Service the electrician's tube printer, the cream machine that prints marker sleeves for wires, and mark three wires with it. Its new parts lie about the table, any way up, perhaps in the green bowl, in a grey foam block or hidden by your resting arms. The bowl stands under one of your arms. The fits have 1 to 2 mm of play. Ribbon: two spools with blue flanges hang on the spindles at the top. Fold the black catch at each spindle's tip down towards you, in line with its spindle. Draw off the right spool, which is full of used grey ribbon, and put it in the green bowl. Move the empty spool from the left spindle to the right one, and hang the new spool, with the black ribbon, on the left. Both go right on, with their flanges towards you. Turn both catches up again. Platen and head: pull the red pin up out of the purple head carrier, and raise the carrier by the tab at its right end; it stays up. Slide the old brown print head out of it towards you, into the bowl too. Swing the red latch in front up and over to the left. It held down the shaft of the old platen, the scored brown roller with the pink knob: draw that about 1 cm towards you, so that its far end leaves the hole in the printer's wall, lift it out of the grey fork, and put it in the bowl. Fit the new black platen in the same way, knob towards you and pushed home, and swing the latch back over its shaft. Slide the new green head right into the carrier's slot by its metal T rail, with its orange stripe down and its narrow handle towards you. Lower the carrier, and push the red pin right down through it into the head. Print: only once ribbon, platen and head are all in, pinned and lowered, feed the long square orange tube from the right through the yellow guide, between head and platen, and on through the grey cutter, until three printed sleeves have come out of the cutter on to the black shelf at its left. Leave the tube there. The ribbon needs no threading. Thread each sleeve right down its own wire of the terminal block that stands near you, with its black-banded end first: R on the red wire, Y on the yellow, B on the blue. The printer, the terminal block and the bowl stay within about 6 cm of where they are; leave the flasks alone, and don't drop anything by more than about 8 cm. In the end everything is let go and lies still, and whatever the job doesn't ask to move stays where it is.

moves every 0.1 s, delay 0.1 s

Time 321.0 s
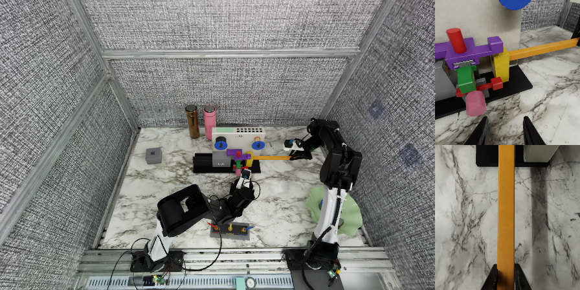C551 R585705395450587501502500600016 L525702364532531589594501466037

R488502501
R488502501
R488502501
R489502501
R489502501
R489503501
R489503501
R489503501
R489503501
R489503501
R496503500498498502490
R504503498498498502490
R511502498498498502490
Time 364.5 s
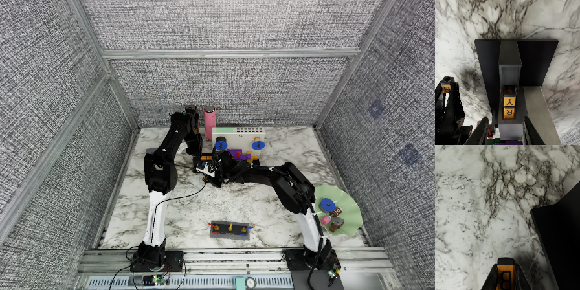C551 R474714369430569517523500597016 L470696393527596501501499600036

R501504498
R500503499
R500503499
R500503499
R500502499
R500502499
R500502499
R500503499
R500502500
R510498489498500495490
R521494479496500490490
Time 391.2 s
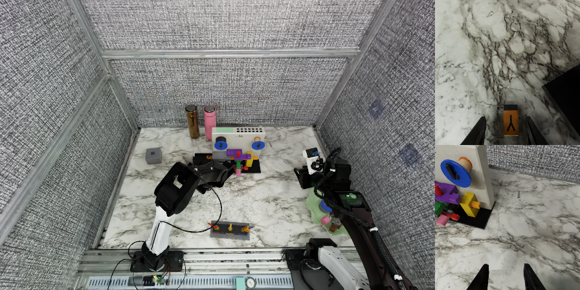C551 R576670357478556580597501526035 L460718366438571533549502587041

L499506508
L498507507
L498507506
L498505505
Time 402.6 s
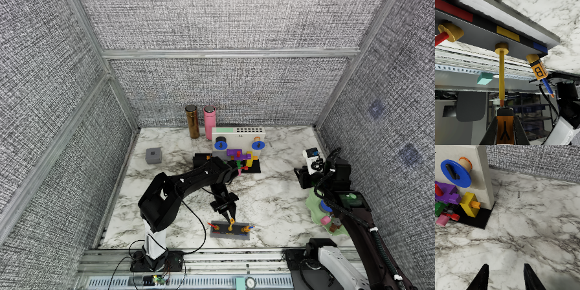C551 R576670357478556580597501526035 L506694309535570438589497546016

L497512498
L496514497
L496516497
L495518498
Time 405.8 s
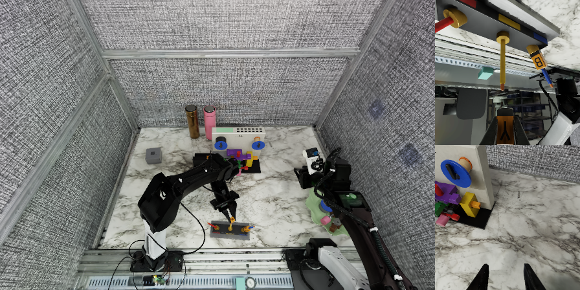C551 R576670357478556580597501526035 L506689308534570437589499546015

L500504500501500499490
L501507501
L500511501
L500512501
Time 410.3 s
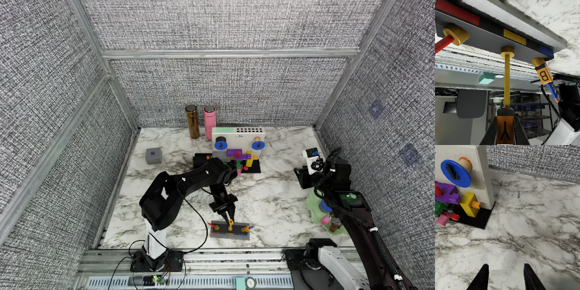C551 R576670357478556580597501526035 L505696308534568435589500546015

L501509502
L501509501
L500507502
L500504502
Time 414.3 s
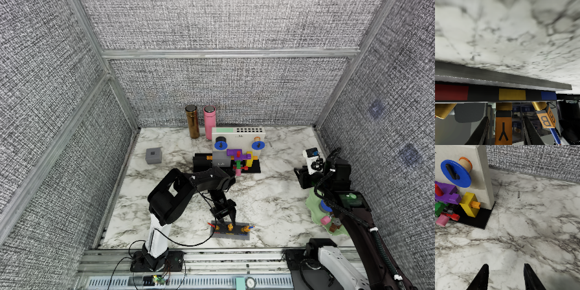C551 R576670357478556580597501526035 L505711309535568436588499547035

L492453508499500501500
L491445509499499502500
L488452511501495502500
L486463514502491503500
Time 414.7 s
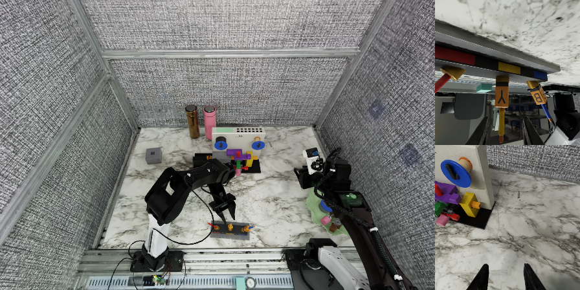C551 R576670357478556580597501526035 L504702313536568436587500548035

L482476523503485506500
L482483533505481508500
L483486540506479509500
L484486543507479508500
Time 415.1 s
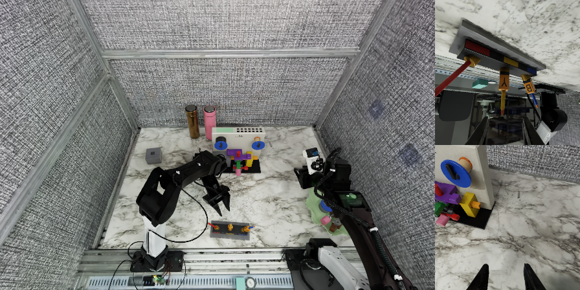C551 R576670357478556580597501526035 L498697320540571443579504561035

L489487536507483506500
L490487538507484506500
L491487540507484506500
L491487542507485505500
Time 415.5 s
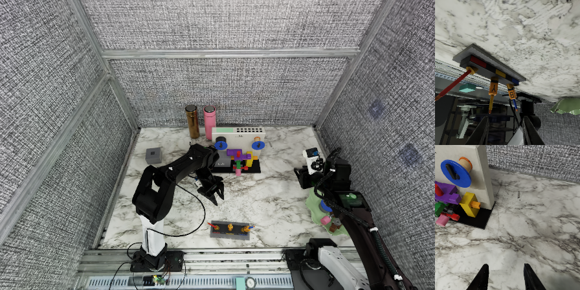C551 R576670357478556580597501526035 L494696332544577453567507574035

L489491544506484506500
L488496544504484507500
L488498544503484507500
L488497545503484507500
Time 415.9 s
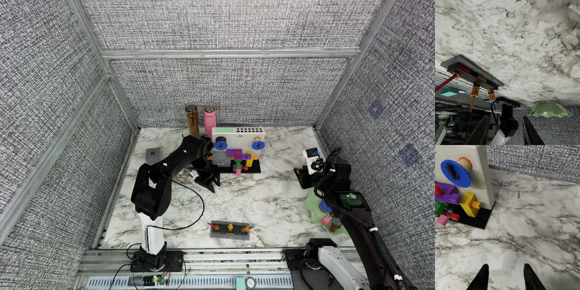C551 R576670357478556580597501526035 L490694346546582466554505584035

L487496546504483507500
L487495546504483508500
L486495546503483508500
L486496546503483508500
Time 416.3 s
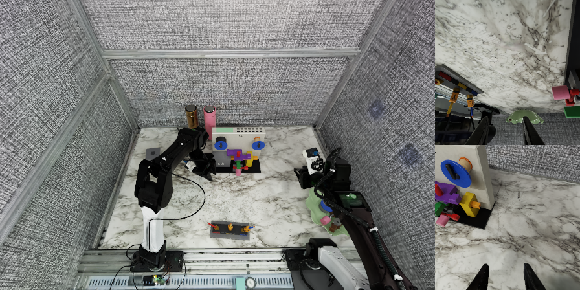C551 R576670357478556580597501526035 L486693360545586477540503592035

L486497544502483507500
L485497543502483507500
L485496542502483507500
L489497529501487506500
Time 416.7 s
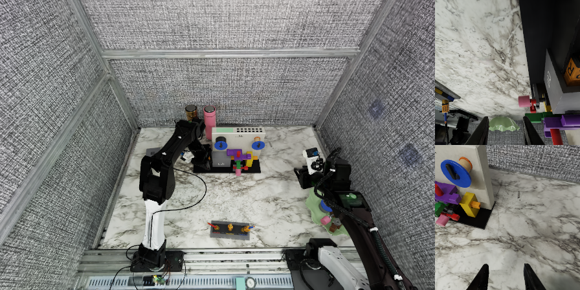C551 R576670357478556580597501526035 L482693375543589487525502597035

L490497525501488506500
L491497522501488505500
L491497525502489505500
L491497521501490504500
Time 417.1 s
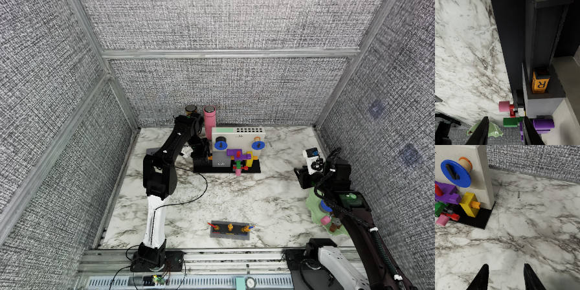C551 R576670357478556580597501526035 L480692384540592494514500599035

L493501517501492503500
L495504512500493503500
L497505511500494502500
L498505512501495502500
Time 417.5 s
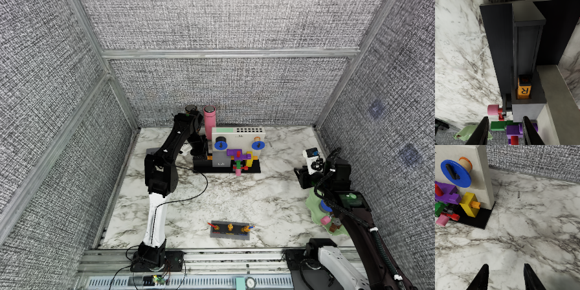C551 R576670357478556580597501526035 L478693388537593497507500600035

L499504513502495502500
L499503513502495502500
L499502515503495501500
L500501513503496501500
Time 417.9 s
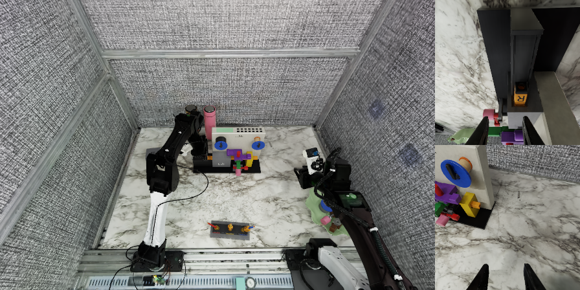C551 R576670357478556580597501526035 L478695390536593497504502600035

L500499510503497500500
L500498509503498500500
L500497509503498500500
L500497508503498500500
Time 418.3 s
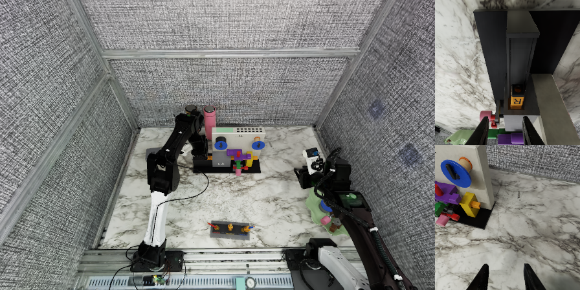C551 R576670357478556580597501526035 L478696391535594498503502600035

L500497508503498500500
L500498507
L500499505
L500500503
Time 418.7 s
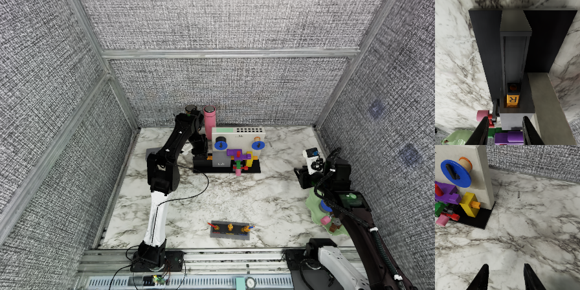C551 R576670357478556580597501526035 L478695392535594500501499600035

hold
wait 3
L502507502
L505512505501500500500
L505512505
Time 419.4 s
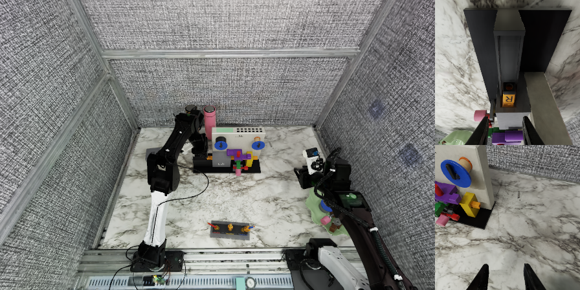C551 R576670357478556580597501526035 L478696394535594501501498600035

L507514503500500500500
L507514500
L507516498498501500500
L505513497
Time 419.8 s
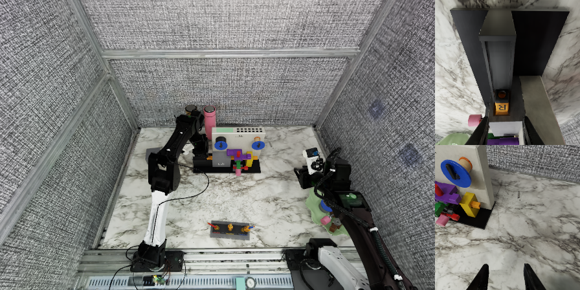C551 R576670357478556580597501526035 L478699395535593503499497600035

L505507498
L505504497
L504503497
L504503497
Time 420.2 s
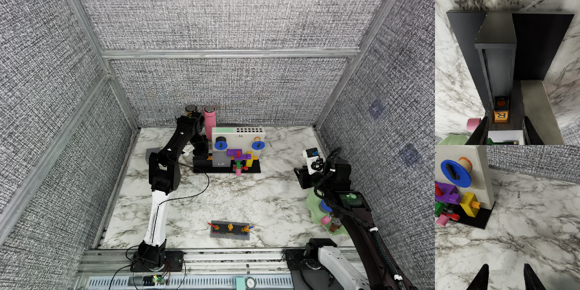C551 R576670357478556580597501526035 L478701396535594502499498600035

L505503497
L504502497
L504501497
L503504498
L502507500
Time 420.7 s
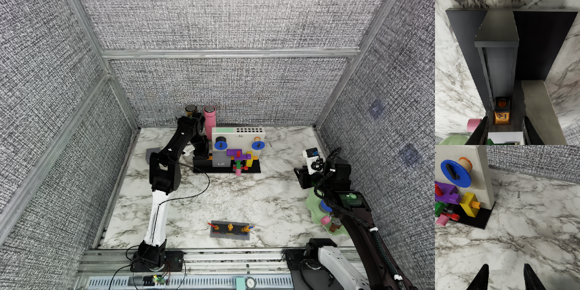C551 R576670357478556580597501526035 L479701395535594502500498600035

L501508501
L500509500
L499509499
L499508498
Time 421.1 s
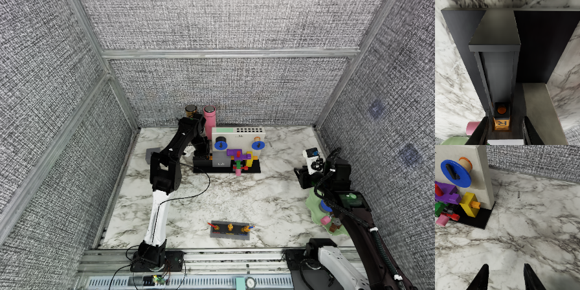C551 R576670357478556580597501526035 L479704395535594500500499600035

hold
L500496502
L500493503
L500492502
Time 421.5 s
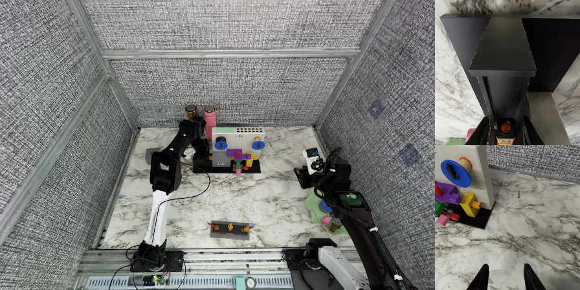C551 R576670357478556580597501526035 L479707394535594499500501600035

L500493501
L500493501
L500493501
L500493500
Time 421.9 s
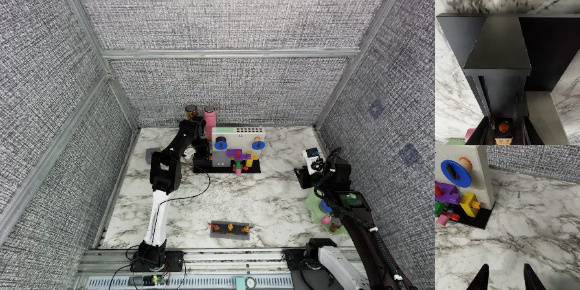C551 R576670357478556580597501526035 L479707395535594500500500600035

L500493500
L500493500
L500494500
L500497500
hold
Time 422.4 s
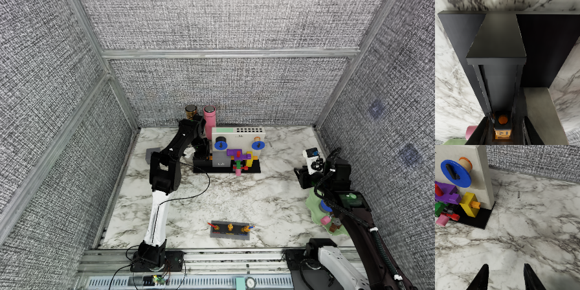C551 R576670357478556580597501526035 L479705395535594501500499600035

hold
hold
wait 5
L500501500500500500464
L500501500500500500464
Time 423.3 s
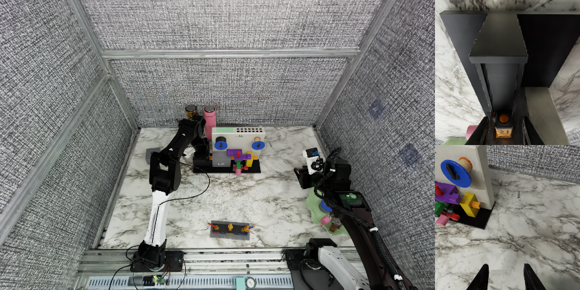C551 R576670357478556580597501526035 L479705395535594501500499600025

L500501501500500500485
L500500502501500500486
L500500502501500500486
L500500502
hold
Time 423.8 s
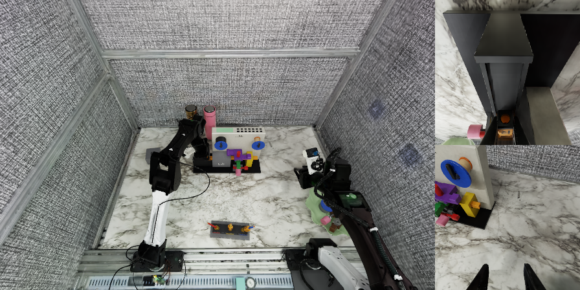C551 R576670357478556580597501526035 L479705394535594500500500600015

hold
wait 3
L499493498499500500490
L497485495498501501490
L490476491500505500490
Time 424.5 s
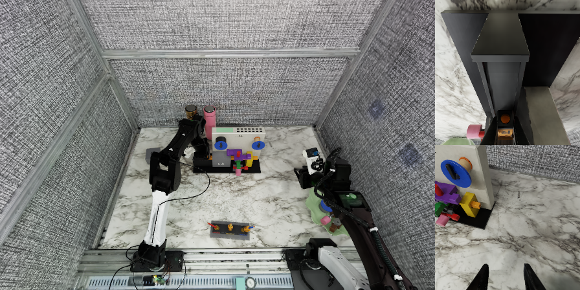C551 R576670357478556580597501526035 L479704395535594501500499600015

L484474486500508500490
L477489472498513501490
L472499463497515502490
L475505466496513501490
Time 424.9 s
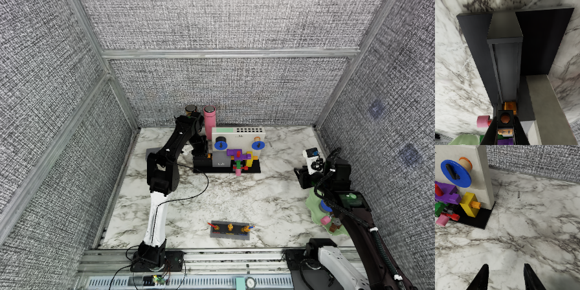C551 R576670357478556580597501526035 L476699391535594499508498600015

L478509470499517500490
L479512471501520499490
L482511472500519499490
L480509473501520499490
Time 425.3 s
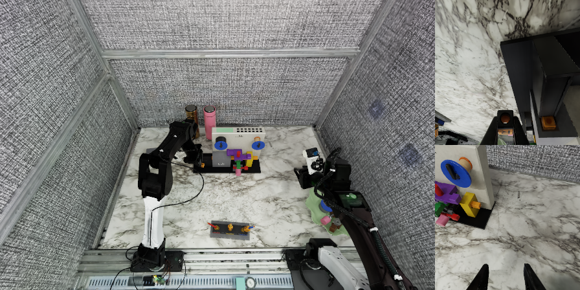C551 R576670357478556580597501526035 L469702379532594490523502597015

L479510472502522499490
L481510473501519499490
L483517481503517499490
L487524490505515499490
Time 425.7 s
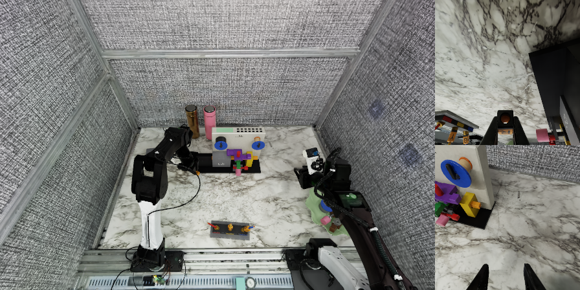C551 R576670357478556580597501526035 L464705371531594485540502592015

L490534493503511500490
L493538497502506500490
L495530500501503500490
L495525498
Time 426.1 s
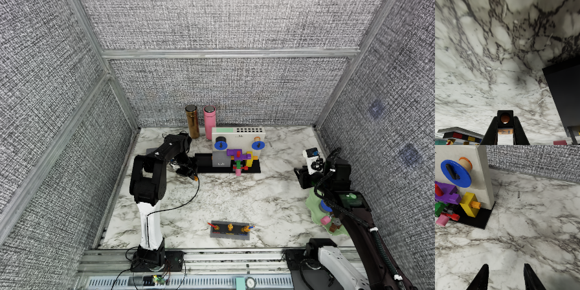C551 R576670357478556580597501526035 L462713368531594485549499587015

L495521497
L494522494496500501490
L494518494495500501490
L494516493495500501490
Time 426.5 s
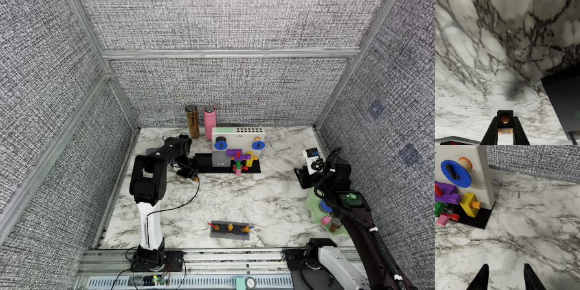C551 R576670357478556580597501526035 L463716369531594487549496587015

L494515493495500501490
L494514493495500501490
L494514492494500501490
L494514492494500501490
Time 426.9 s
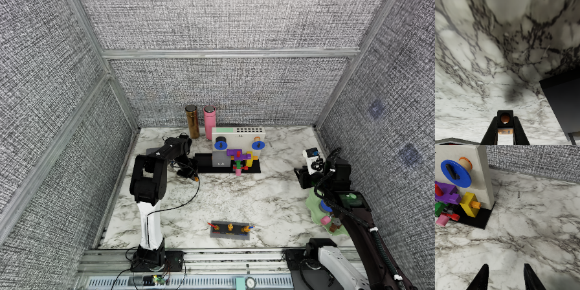C551 R576670357478556580597501526035 L462717369531594487549496587015

L495512492495500501490
L497507493496501501490
L499502495498501501528
L499500498499500500528
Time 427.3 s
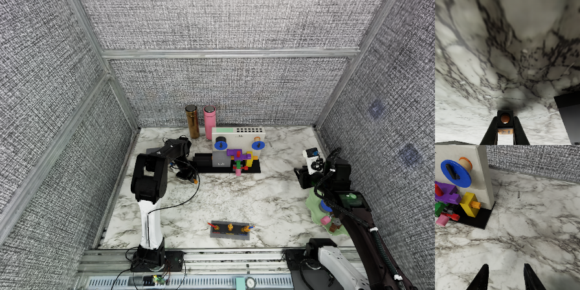C551 R576670357478556580597501526035 L461720368530594483549499587018

L500500498499500500521
hold
hold
hold
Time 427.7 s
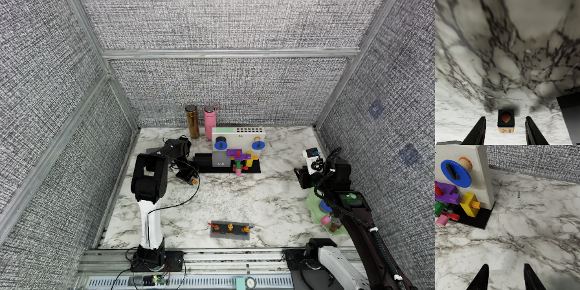C551 R576670357478556580597501526035 L461720367530594483549500587041

L499486500
L498472501
L499460502505500506500
L501451504510500512500
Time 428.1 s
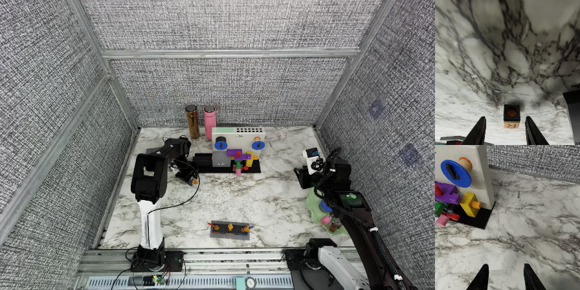C551 R576670357478556580597501526035 L460718366529594480549503587041

L503452501514500517500
L507454501516499520500
L507464502517498522500
L503472503517497523500
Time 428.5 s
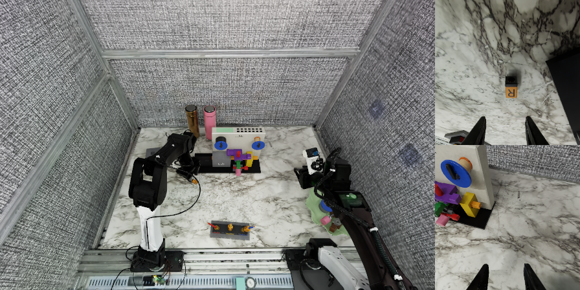C551 R576670357478556580597501526035 L462708366514598489551503586041

L501478504517496523500
L499481504518496523500
L499484503519496523500
L500486504519496523500
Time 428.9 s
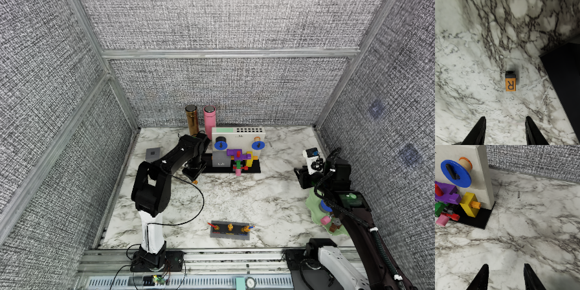C551 R576670357478556580597501526035 L464705364491600499552505585041

L501487506521496523500
L501487508522496523500
L500490507521497523500
L501491507521497523500
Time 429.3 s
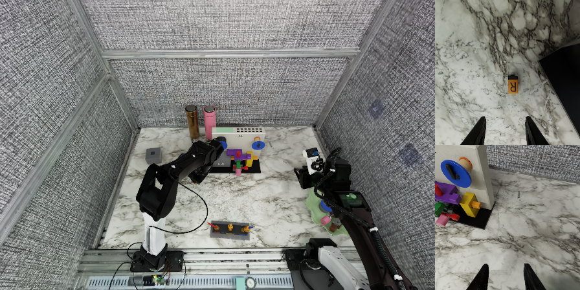C551 R576670357478556580597501526035 L465704363468594513551506586041

L500493506520497523500
L500494504519497524500
L496497504516497519500
L493498506513497514500
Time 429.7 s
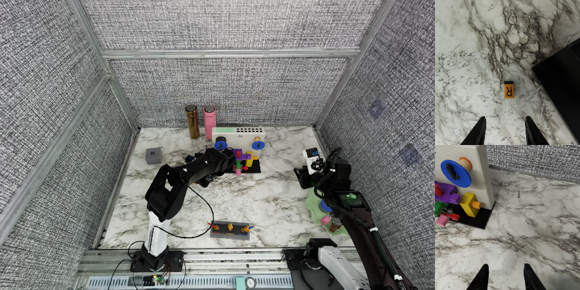C551 R576670357478556580597501526035 L467704363449582526551504586041

L491499507510498509500
L493501506508499507500
L495503506507500506500
L497505507507500505500
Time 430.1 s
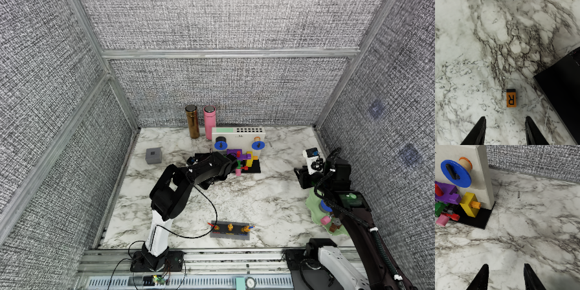C551 R576670357478556580597501526035 L465705364442576529549504587041

L497504508507500504500
L499501507507500503500
L500499506506500502500
L501497506506500501500
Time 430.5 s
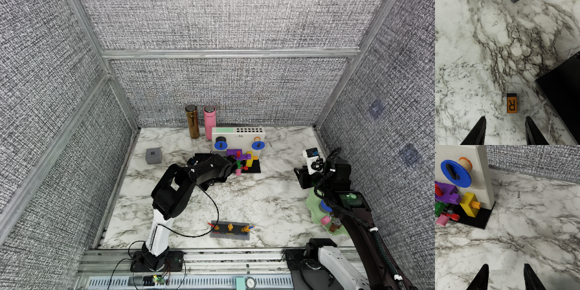C551 R576670357478556580597501526035 L464707364439573531549504587041

L500497505505500501500
L501498504504500501500
L501497504504500501500
L500498504504500501500
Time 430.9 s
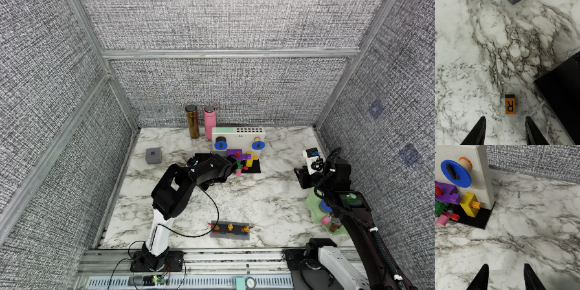C551 R576670357478556580597501526035 L464707365439572532549503587041

L500498503
hold
hold
hold
